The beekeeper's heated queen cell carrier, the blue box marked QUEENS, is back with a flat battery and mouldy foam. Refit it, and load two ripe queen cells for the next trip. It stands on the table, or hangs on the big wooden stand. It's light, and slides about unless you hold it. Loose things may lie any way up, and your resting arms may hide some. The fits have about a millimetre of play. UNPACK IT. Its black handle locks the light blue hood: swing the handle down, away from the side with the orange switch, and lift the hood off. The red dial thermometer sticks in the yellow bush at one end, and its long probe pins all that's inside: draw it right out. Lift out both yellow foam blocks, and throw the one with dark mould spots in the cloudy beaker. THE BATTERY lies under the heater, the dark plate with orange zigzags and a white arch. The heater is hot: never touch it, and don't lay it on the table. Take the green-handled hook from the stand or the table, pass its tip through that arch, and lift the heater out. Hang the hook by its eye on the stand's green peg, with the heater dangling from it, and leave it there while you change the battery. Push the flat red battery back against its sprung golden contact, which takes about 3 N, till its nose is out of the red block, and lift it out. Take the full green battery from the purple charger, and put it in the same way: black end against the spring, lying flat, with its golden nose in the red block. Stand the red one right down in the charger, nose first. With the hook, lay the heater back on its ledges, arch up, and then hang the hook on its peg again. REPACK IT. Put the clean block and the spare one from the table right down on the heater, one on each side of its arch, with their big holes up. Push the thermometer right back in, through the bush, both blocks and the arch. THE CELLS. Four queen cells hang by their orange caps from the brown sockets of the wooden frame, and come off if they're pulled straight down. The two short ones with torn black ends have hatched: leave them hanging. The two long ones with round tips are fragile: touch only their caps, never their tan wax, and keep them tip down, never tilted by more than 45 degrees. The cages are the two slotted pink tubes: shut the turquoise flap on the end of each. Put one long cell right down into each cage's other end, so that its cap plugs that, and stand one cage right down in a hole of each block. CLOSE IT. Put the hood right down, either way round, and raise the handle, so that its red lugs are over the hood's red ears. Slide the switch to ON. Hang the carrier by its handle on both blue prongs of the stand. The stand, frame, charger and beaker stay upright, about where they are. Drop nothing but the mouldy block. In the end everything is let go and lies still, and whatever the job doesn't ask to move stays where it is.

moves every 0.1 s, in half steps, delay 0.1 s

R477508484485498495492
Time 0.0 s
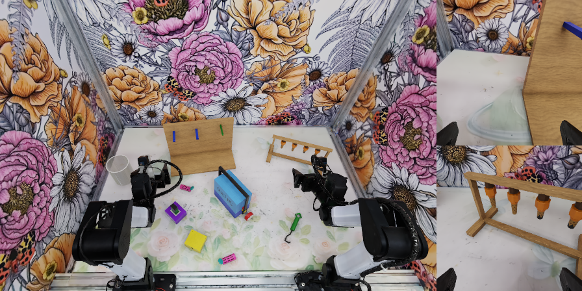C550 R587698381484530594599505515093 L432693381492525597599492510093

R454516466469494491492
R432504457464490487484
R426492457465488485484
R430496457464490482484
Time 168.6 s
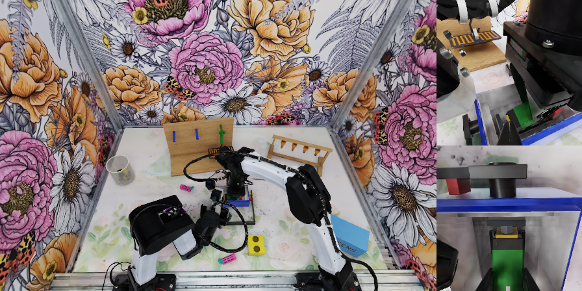C550 R514717359494600499499501600025 L502708354533527590594497466000

R477498502502498510490 L492526494492500512500
R477498502502498510490 L492526494493500510500
R477498502502498510490 L492526494492500512500
R480496504503500508490 L492526494492500512500
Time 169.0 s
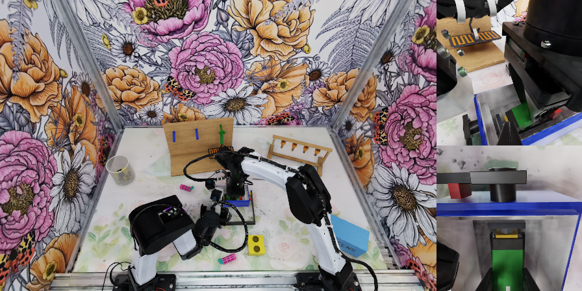C550 R513718359492600499499501600025 L502708354533527590594497466000

R485496504504500506490 L492526494492500512500
R487496503 L492526494492500512500
R489496504 L492526494492500512500
R490496502 L492526494493500510500
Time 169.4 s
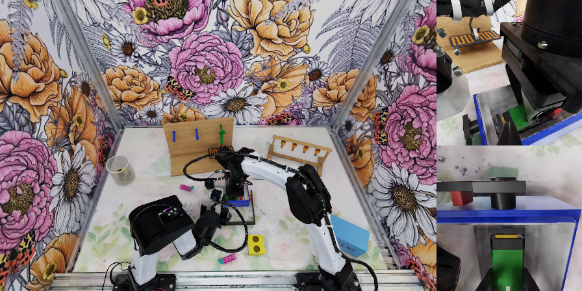C550 R512718359490600499498501600025 L502708354533527590594497466000

R489496504 L492526494493500510500
R489496504 L492526494493500510500
R490496502 L492526494492500512500
R490496502 L492526494492500512500
R492496503 L492528494492500512500
R491496505 L492526494492500512500
R489496504 L492526494493500510500
R490496502 L492526494492500512500
R479496505505498513490 L492526494492500512500
R470496507506496525490 L492526494492500512500
R469498509505496531490 L492526494493500510500
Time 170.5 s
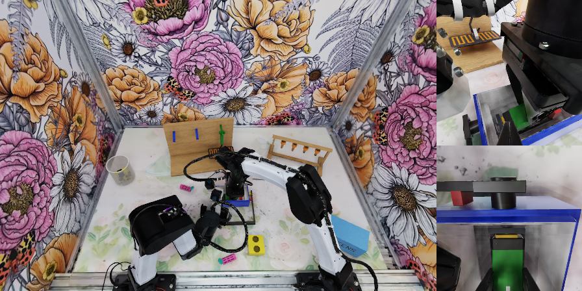C550 R512718359489599500498500600025 L502708354533527590594497466000

R469500509504496538490 L492526494492500512500
R469500509502494541490 L492526494492500512500
R469502509501494543490 L492526494492502512500
R478508505499494538490 L492526494492502512500
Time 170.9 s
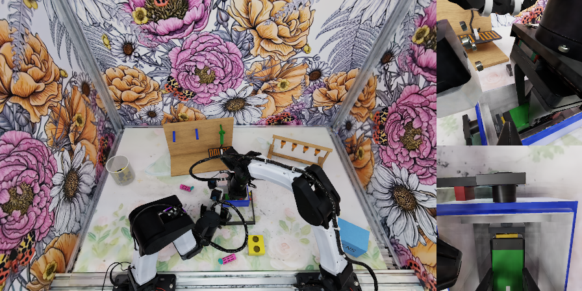C550 R512719359478597501499499600025 L502708354533527590594497466000

R489512499498496532490 L492526494493502510500
R487510498497496523490 L495526493493502510500
R487508500497496514490 L495526491492502512500
R489506499498496508490 L495526491492502512500
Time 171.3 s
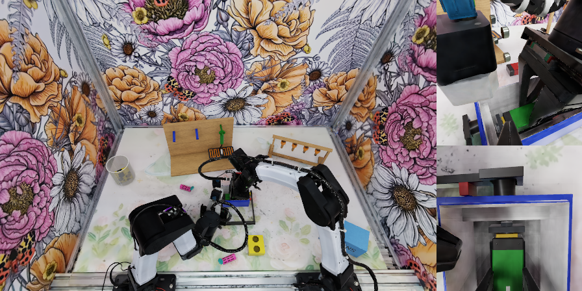C550 R512720359465594500499499600026 L502708354533527591594497467000

R489506499499498506490 L495526493493502510500
R490506497498498504514 L495528493493502510500
R492504498498498504508 L495526493493504510500
R494504499496498503505 L495526493491504509500
